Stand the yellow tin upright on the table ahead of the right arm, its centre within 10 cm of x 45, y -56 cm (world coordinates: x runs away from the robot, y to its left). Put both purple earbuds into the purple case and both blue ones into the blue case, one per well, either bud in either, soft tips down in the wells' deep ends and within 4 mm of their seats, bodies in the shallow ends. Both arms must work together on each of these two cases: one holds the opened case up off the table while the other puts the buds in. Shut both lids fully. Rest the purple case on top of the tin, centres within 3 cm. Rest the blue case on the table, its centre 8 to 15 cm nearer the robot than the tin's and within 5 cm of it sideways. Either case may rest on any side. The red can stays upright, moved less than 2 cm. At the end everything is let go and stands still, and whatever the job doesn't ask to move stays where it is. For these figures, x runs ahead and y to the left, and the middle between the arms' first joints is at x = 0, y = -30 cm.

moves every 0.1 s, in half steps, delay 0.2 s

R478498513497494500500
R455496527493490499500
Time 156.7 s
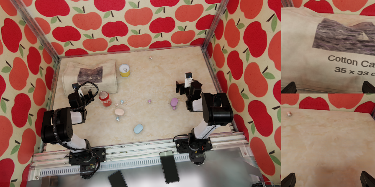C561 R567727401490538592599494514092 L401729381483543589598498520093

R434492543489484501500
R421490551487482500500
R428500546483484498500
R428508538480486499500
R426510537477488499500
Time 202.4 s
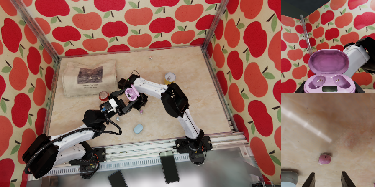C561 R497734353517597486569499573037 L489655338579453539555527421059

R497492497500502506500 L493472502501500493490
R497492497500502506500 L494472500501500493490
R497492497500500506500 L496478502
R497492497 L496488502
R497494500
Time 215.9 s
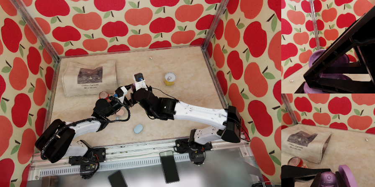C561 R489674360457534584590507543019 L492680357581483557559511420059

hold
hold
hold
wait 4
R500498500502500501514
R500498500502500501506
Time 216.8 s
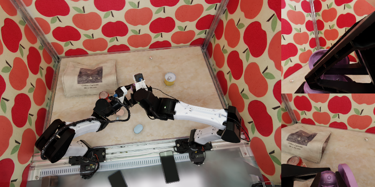C561 R489674360457535583590506543019 L492680357581483557559511420059

hold
R506494505 L498496499
R503494503 L498496499
R503494503 L498496499
R503494503
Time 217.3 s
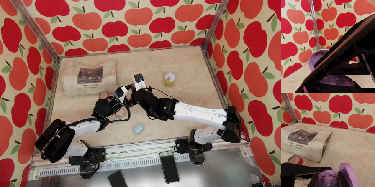C561 R489675360456535583589507544025 L492681357581484557559511420059

R503494503
R503494503 L498496499
R502484494
R505476485
R505464467
R507450453
R526438446495492503500
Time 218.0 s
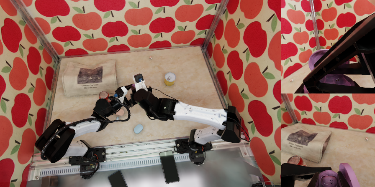C561 R489674360457535584590506543025 L492680357581483557559511420059

R547436446490482505500 L502504501
R559446456488480505500 L503508503
R564470457483472496500 L503508503
R565498461478466486500 L503508503
R556518466477466480500 L502508501
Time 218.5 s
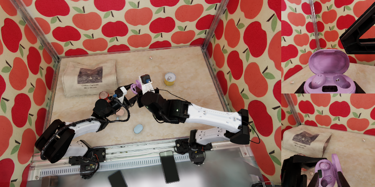C561 R495665352454533582589507546025 L491679357580481556559512420059

R552540468474466469505 L502508501
R546562471470464461505 L502508501
R529556475473470466500 L502506501
R527560478472472465500 L502506501
R528560482470476464500 L502504501
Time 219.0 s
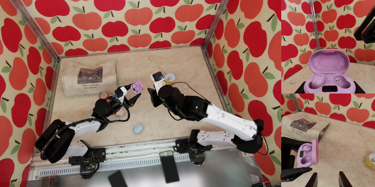C561 R511667352452549573584503554030 L492679357581482556559512420059

R520544483475478473500
R522552487472482468500
R522562490469482465500
R515548489473484474500
R522556493470486471500
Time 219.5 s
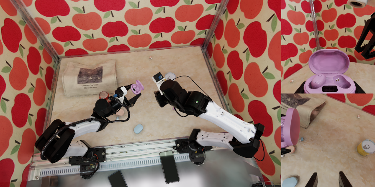C561 R518678353461567563581493558030 L492680357581483557559511420059

R526558491468486470500
R519544490473486476500
R523552491468486475500
R528554489465486473500
R519542490470488479500
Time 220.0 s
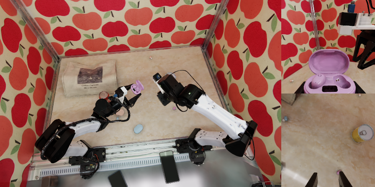C561 R525689356476582552579485560030 L492680357581483556559511420059

R522550487466486476500
R526552485463484476500
R536564489457484471500
R539572486451482468500
R537572482450480470500
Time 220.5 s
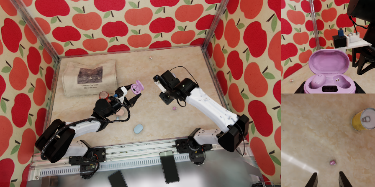C561 R533700359491592537574481564030 L492680357581483556559511420059

R534570479447478473500
R532568478447478475500
R531568476447478478500
R517544475459482486500
R512540474461484490500
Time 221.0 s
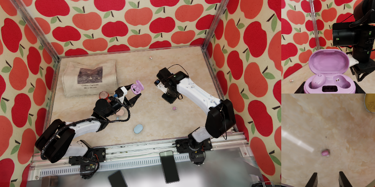C561 R542716361512598513565483574030 L492680357581483556559511420059

R511536472463486491500
R514538472461488490500
R511530472466490494500
R506522471471492496500
R505518473473494498500
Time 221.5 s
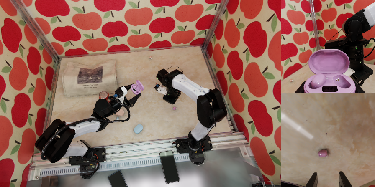C561 R546726361521598498558489581030 L492680357581483556559511420059

R504520471474494496500
R504520471474496496500
R504518471476496498500
R505518473477496499500
R505520473477496499500
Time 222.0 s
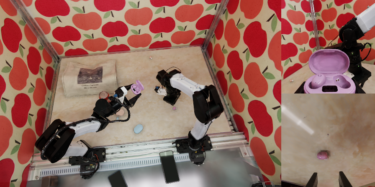C561 R547729361524597492555493583030 L492680357581483556559511420059

R504516471479498497500
R502512470480498499500
R499506470482500500500
R499504470482500500500
R499504470483500498500
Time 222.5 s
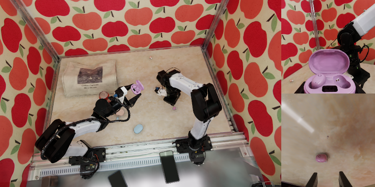C561 R548731361525596490554495584030 L492680357581483556559511420059

R499504470483500498500
R499502470483500498500
R501500474486500501500
R500498482490500502500
R498498490
R498498496
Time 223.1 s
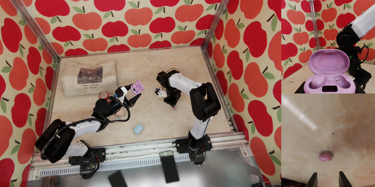C561 R549732358526595484554499584030 L492680357581483556559511420059

hold
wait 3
R500512503
R502526501501498498500
R503536503
R503540503503496500500
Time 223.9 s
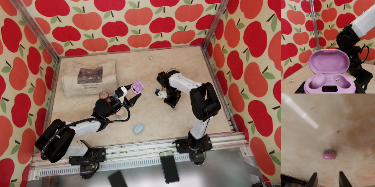C561 R549732357526595482554501584030 L492680357581483556559511420059

R501530508
R499524510506498502500
R498524511506498502500
R501522508
R502524507
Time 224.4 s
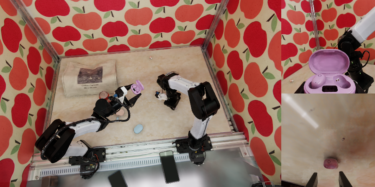C561 R549737356526595481553502585030 L492680357581483556559511420059

R502524507
R502520507
R502520507
R502520510
R502518507
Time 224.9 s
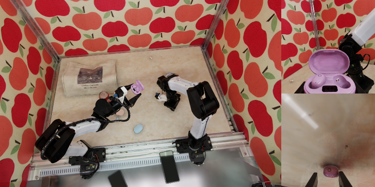C561 R549740356526595482552502585030 L492680357581483556559511420059

R502514507
R502510507
R502508507
R503508505
R503506505
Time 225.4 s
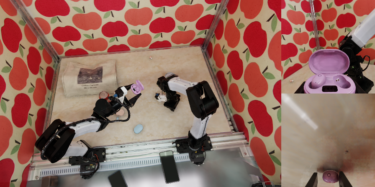C561 R549742356526595482552502586030 L492680357581483556559511420059

R503506505
R502504504
hold
hold
hold
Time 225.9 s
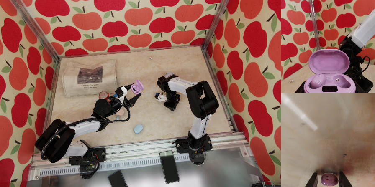C561 R549743356525595483552502585030 L492680357581483556559511420059

hold
R502500501500500497495
R502498501500500497495
R500498500500500497492
R500498500500500500492
R498498499500500500492
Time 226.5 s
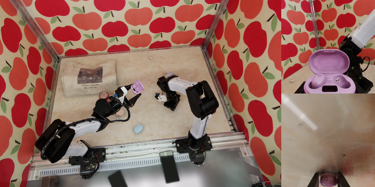C561 R550743357526595483552501585024 L492680357581483556559511420059

R498498499500502500492
R498498499500502500492
R498498499500502500495
R498498499500500500506
R496480502 L501502496
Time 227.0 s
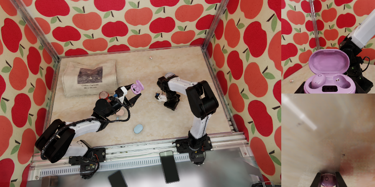C561 R550743357526595483552501585020 L492680357581483556559511420059

R495460503 L502502491500504500490
R488452505500498506500 L508512467499520502490
R482450506499496510500 L514520444496534505490
R473446498499488520500 L518530418493546505490
R463438494498480527500 L518540402491552508490
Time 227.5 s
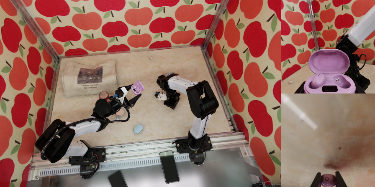C561 R549739358526595483552501585020 L493680356583482553555512417059

R466448494499482526500 L511530423490540505490
R458446490498474530500 L510526421490540505490
R450446481496468536500 L508528414490542505490
R443438474495460543500 L507536406488546508490
R437432472495458546500 L509536404486546507490
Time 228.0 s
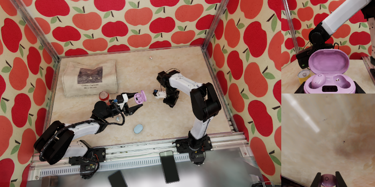C561 R545733358518597482546507588020 L496683345593486533535511407059

R438434465493456547500 L508534412485542508490
R437440459492456549500 L507534416485540508490
R440442453491456550500 L503534423487536509490
R441442452492456552500 L501536429485534511490
R441440452492458552500 L499538433484530513490
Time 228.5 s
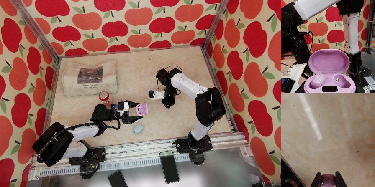C561 R536725353501598479523520595020 L498687330599490509510507401059

R441438449493460554500 L500540436484528513490
R441436449493460557500 L497542439484528515490
R441434449494462559500 L497544442484526515490
R442432447493464560500 L496546446486526517490
R444430449495464561500 L496546446486524517490
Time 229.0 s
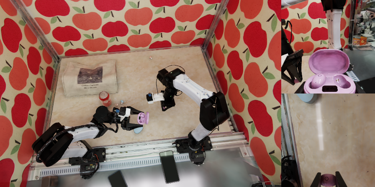C561 R527717344480593470492529595020 L500691319599494489490503401059

R444428449496466563500 L493548449488524516490
R444424452498466564500 L492550451488522516490
R444422449500466564500 L491550452491522516490
R445420450500466564500 L491554455491522516490
R445416450503464564500 L491554458493522515490
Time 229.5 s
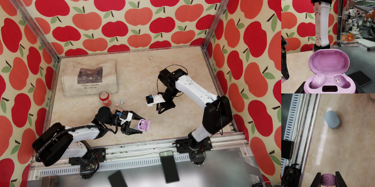C561 R519708336460582460466527590020 L500694312597498476476499403059

R447414449504464562500 L491554458495522515490
R449414446506462561500 L488550458497522513490
R452416443507460559500 L487546460496520510490
R454420437508458555500 L488546465498520509490
R457426434508456552500 L489544467499518507490
